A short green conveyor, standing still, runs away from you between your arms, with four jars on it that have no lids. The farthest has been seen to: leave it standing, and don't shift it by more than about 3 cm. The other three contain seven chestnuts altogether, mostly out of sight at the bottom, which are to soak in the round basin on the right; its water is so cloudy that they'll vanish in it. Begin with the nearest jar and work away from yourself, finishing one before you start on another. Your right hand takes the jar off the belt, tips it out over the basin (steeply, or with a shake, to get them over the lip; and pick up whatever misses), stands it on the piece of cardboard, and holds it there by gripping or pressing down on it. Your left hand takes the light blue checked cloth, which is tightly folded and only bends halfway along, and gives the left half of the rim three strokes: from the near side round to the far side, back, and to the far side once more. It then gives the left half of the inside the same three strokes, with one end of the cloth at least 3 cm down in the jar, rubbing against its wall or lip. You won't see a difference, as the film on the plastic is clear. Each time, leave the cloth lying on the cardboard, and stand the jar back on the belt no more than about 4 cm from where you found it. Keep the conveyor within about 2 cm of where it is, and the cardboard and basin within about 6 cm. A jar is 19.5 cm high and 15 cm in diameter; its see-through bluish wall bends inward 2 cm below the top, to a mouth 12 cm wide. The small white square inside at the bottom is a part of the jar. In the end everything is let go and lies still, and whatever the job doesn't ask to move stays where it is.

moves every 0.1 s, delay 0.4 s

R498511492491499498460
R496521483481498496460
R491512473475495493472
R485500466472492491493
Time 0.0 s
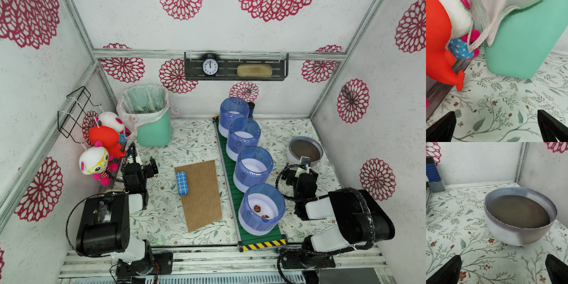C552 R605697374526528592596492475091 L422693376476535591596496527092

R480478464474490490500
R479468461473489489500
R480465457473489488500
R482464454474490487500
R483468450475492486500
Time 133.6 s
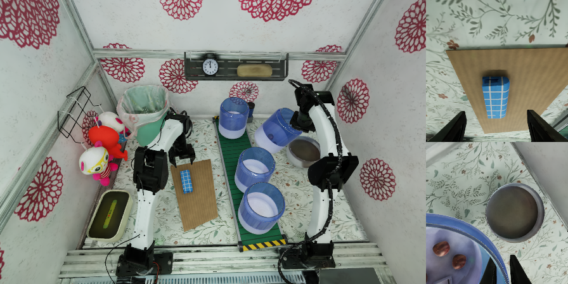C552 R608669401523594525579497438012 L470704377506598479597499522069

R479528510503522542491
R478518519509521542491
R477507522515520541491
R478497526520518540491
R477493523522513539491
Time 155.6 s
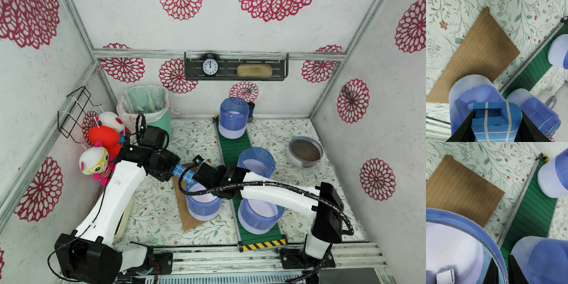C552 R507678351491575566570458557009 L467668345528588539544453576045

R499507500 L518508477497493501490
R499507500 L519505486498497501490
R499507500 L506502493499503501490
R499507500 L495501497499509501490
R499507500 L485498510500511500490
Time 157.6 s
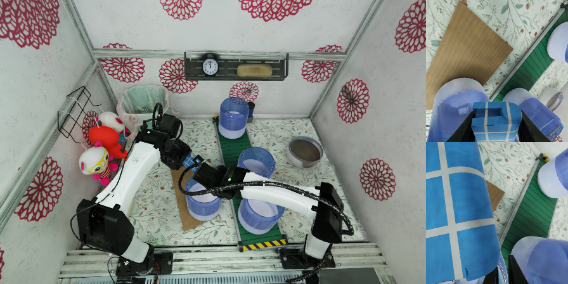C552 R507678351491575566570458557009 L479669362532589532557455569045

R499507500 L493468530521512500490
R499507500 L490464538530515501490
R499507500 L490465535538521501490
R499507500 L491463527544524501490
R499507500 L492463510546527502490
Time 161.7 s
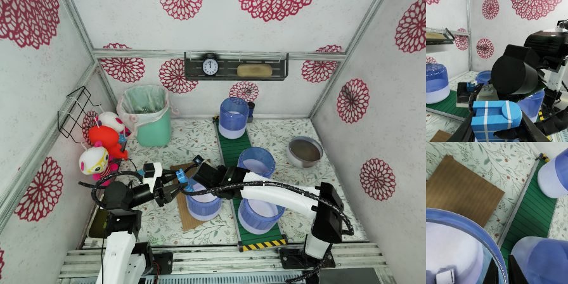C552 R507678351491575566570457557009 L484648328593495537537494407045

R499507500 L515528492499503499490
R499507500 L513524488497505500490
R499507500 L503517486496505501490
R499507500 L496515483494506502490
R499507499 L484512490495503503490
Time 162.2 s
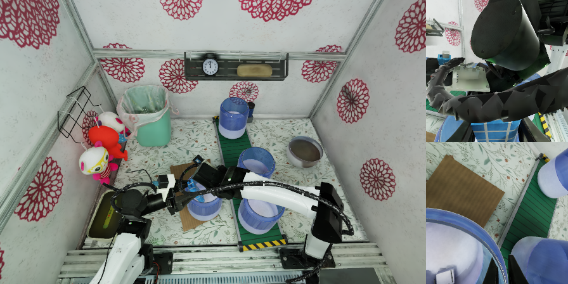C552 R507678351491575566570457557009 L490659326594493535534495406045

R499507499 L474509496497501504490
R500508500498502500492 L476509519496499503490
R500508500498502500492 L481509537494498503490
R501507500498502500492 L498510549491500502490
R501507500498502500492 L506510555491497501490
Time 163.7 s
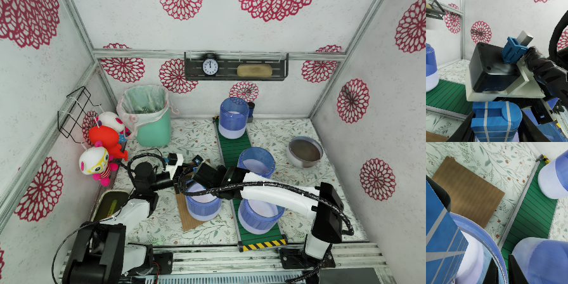C552 R507678351491574566570458557009 L492663346596501529529486405045

R503507499498502499492 L484510463496492498490
R503508499498502499492 L494510464497492498490
R506508499498503498492 L513509473498497498490
R505508499498503498492 L525504484501500498490
R506508499498503498492 L531509491496507498490
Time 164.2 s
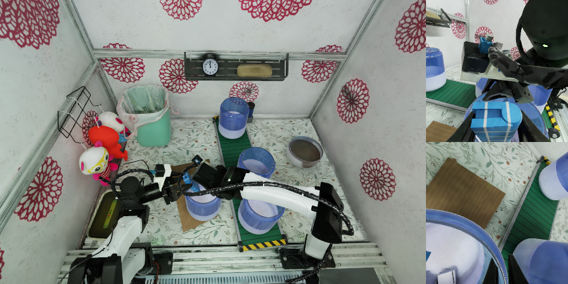C552 R505678351489574566570458559010 L482661333593497537537493407045

R506508500498503498492 L526514495493508499490
R506508500498503498492 L510515493491507501490
R506508499498503498492 L497513488492506501490
R506508499498503498492 L481507493497501502490
R506508500498503498492 L471504498499500503490
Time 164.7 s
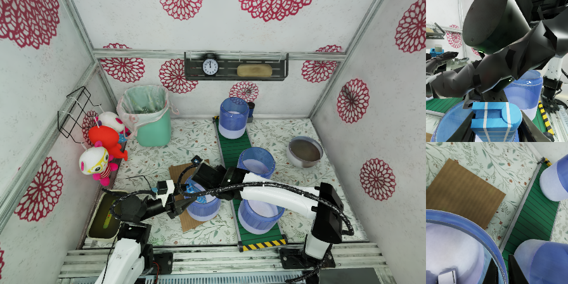C552 R505678351489574566570458558010 L491661325594493534533496406045

R506508500498503498492 L473505520498498503490
R506508500498503498492 L479504540497496502490
R506508500498503498492 L498505550494499501490
R506508500498503498492 L510503554494498501490
R506508499498503498492 L519501547496498502490
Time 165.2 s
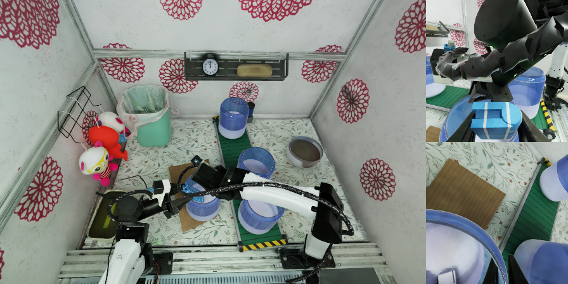C552 R505678351489574566570459558010 L482660327591494540540499408045

R506508499498503497492 L524500539497500502490
R506508499498502497492 L523500525498502502490
R505508499498502497492 L521502516497503501490
R505508499498502497492 L509503504497499501490
R505507499498502497492 L499504497496496500490
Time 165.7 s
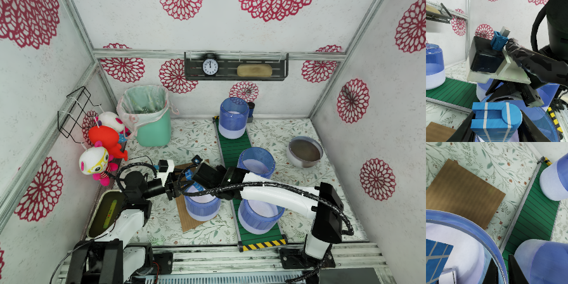C552 R505678351489574566570459558010 L488663344595500532532487406045

R505507499498502497492 L489499485496494500490
R505507499498502497492 L483496473495493499490
R505507499498502497492 L480484470495494498490
R505507499498502497492 L480476472495496497490
R505507499498502497492 L480474480493498498490
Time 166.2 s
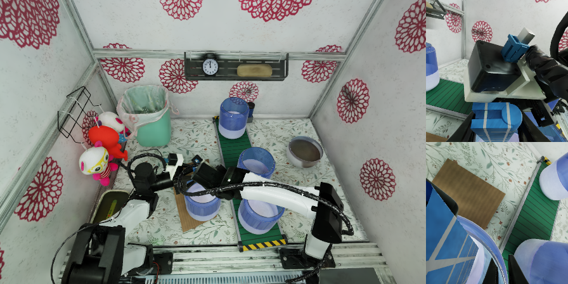C552 R506678351489574566571459558010 L491662342595501532532486406045

R505507499498502497492 L481473485491499498490
R505507499498502497492 L482478497488496500490
R504507499498501497492 L483485504485494502490
R504507499498501497492 L484500514479491505490
R504507499498501497492 L483510520475488507490
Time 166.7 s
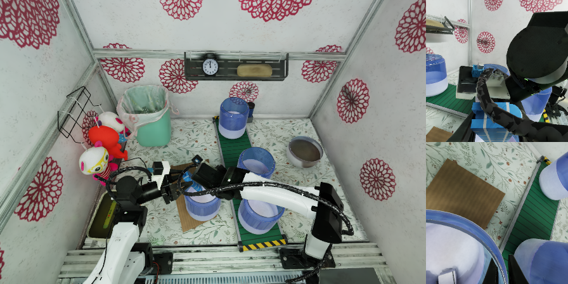C552 R506678351489574566571459557010 L482649334592497540539489409045

R504507499498501497492 L481521526470486510490
R504507499498501497492 L478527530466483513490
R504507499498501497492 L476534531463481517490
R504507499498501497492 L474539530461481520490
R504507499498501497492 L475547528459481522490
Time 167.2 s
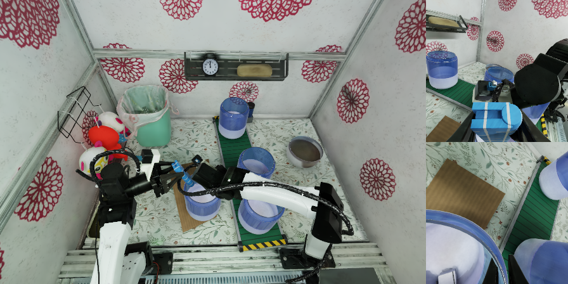C552 R506678351489574566571459557010 L475643340586512550552475418045

R504507499498501497492 L478550525459481523490
R504507498498501497492 L482556521459482523490
R504507499498501497492 L483558519459482523490
R504507499498501497492 L485561517458481522490
R504507499498501497492 L487561515458481522490
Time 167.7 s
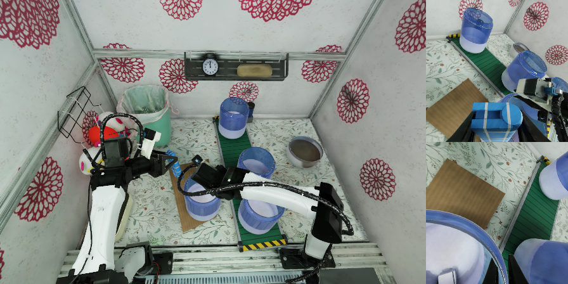C552 R506678351489574566571459557009 L467652355568550554573459445045

R504507498498501497492 L491562511458481522490
R504507498498501497492 L493562507457481523490
R504507499498501497492 L496562503457481523490
R504507499498501498492 L498562499456481523490
R505506502498502498492 L501561495458481523490
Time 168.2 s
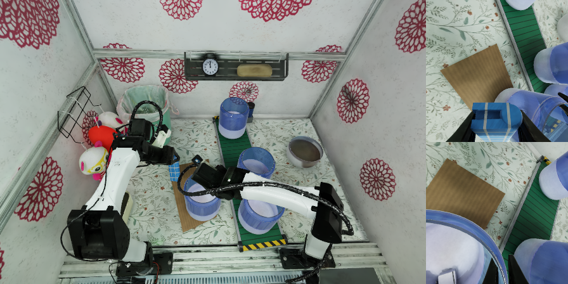C552 R506678351489574566571459557009 L465674365543586529590461481045

R506505505499503499492 L505560492458482522490
R503492508500503502492 L507555491464486518490
R500479511502504505492 L507552491470490514490
R503476510502504504492 L502542487477495509490
R507473508502503503492 L499534487483498506490
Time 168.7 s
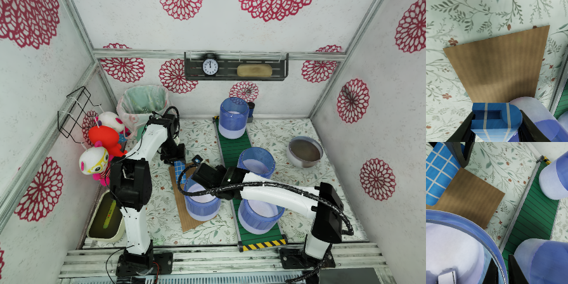C552 R506678351489574566571459557009 L469701374517598487598485515045

R509474503 L496522485487499504490
R510475501501500500492 L496516486489499504490
R509475500 L496510486490499503490
R509475500 L495507487491500503490
R508475500 L495506485491500503490
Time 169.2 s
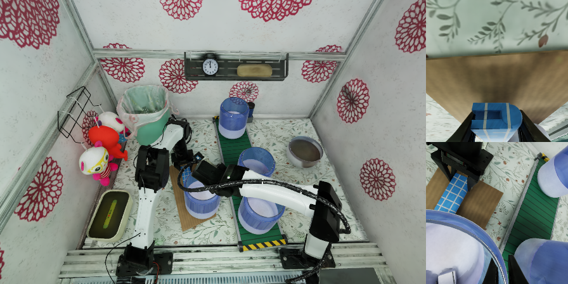C552 R506678353491575566574461554009 L472716375512595471597494522045

R507475500 L495505485491500503490
R507475500 L495505485491500503490
R507475500 L495505485491500503490
R505475501503499501492 L495504486492500503490
R502477501503498503492 L496502489494500503490
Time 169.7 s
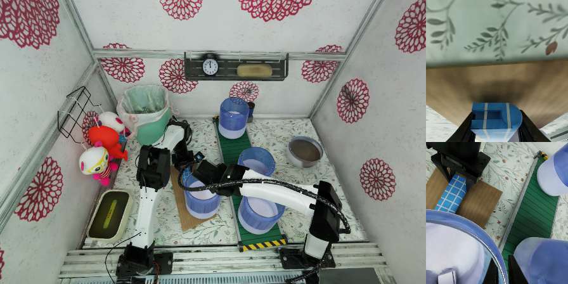C552 R507678353491575566575461554009 L472717375512595470597494522045

R500481501503498503492 L498499493496500502490
R499488501502499502492 L499499497
R498496501 L499499499
R499502501
R500504500
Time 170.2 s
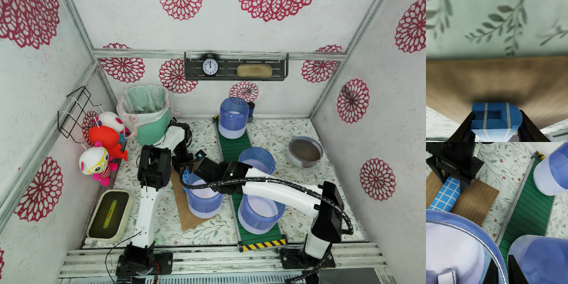C552 R509673353491575566574461555009 L471718372511592463597498522045

R500504500
R500504500
R500504500
R500504500
R500504500
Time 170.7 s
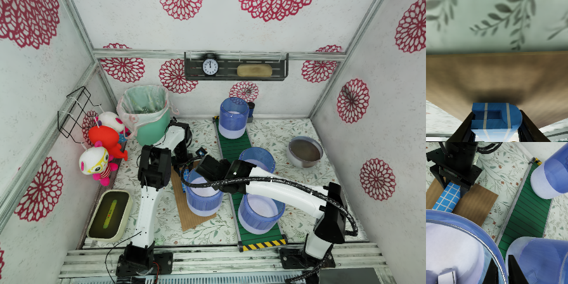C552 R509671353490574567574461555009 L471718372510592462597499522045

R500504500
R500504500
R501501501 L501501500501500500526
R502499502499500498492 L501501500501500500526
R503494511498500498492 L500501500501500500523
R504489521497501499492 L500501500
R504485538497502501492
R505486548497503502492
R507490554496503502492 L500496503502500500500
R509494555496503502492 L499492505504500501500
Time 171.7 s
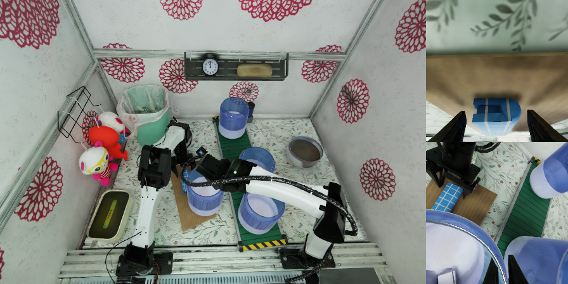C552 R510668358491574566575461553009 L471718371510592462597499523069

R511496555496503502492 L496483510508500502500
R513496554496503503492 L494475516513500503500
R517493559499505504492 L489459517519501504500
R521491561502506506492 L485446518525501504500
R527492559504507505492 L482441513526502504500
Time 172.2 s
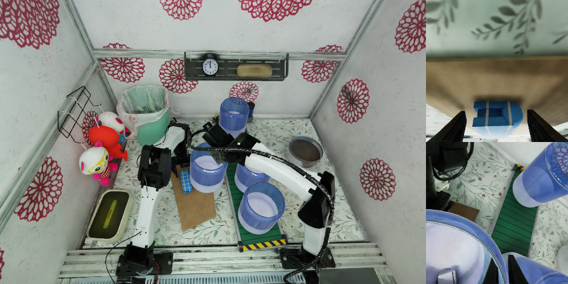C552 R515664380495577564580465548009 L470719373508594466597500523069

R530496552503505503492 L480443514526501504500
R530499543502504501492 L483458511520501503500
R531501536501503500492 L485471507514501502500
R533503527501503499492 L490484505508501501500
R535503521501502498492 L493490503505501501500
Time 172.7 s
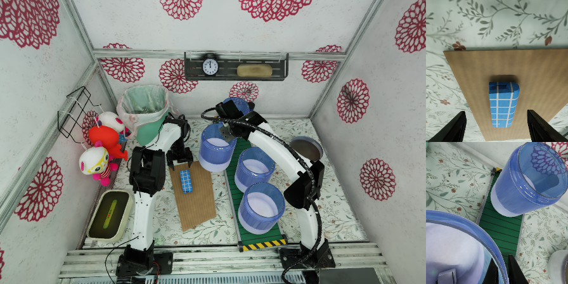C552 R529662404501575566587466536009 L466702376503599490597499522069

R536505517501503497492 L496490505505501500500
R537503513501503496492 L496490505505501500500
R534497510503503497492 L497489505505501500500
R532492508506503498492 L497489505505501500500
R523491505507502499492 L497490504504501500500
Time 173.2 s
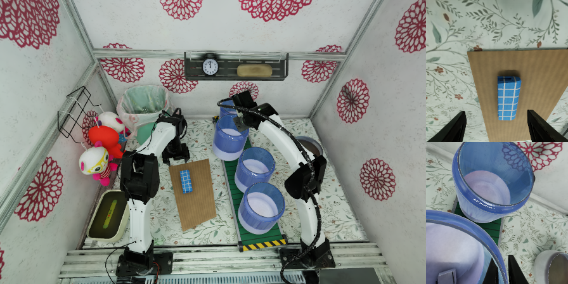C552 R544666414510576565588463530009 L463699376501600495597500523069

R516490505507501500492 L498493503503500500500
R506491505507500501492 L498497502
R502497503506499502492
R501499502504500501492
R501501502
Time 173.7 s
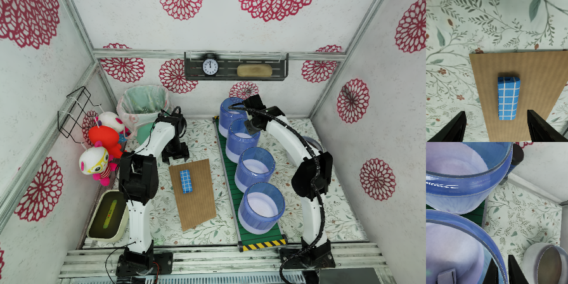C552 R557672415518576562587459526009 L463696377501600499598499522069

R501501503
R501501503
R501501504
R501501504
R501500504
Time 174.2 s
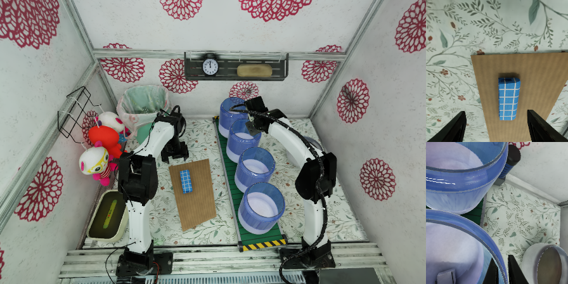C552 R558672415517575564587459525009 L462696377501600499598499522069

R501501504
R501501504
R500501504
R500501504
R500500504
R500501504
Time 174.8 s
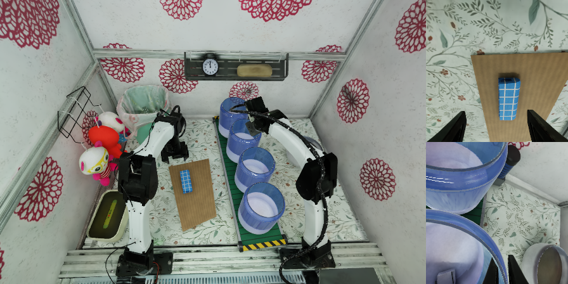C552 R558672414517575564587459525009 L462696377501600499598499522069

R500500504
R500500503
R500500503
R500500503501500501537
R500500503501500501537
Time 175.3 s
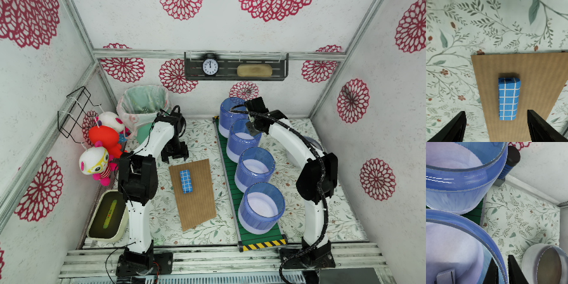C552 R558672415517575564587458526009 L462696377501600499598499522069

R501502501499500500527
R500507493495500498500
R499509490494499498500
R499509490494499498500
R500506488493500498500
R500503485493500498500
